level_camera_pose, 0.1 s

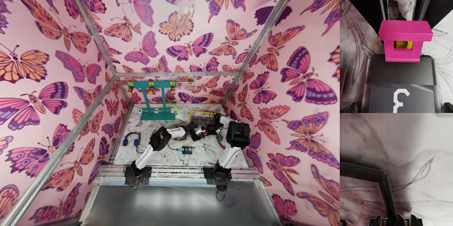R 335 854 426, -40 92 -5, 14 0 -99, 27. L 255 858 415, 70 70 11, 15 0 -99, 85. Camera 872, -2 78 63, 100 2 0
R584713356460592495514500401027 L564715354570570511515500401085

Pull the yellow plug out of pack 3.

R584713356461592495514500401007 L565713354572569511515500401086
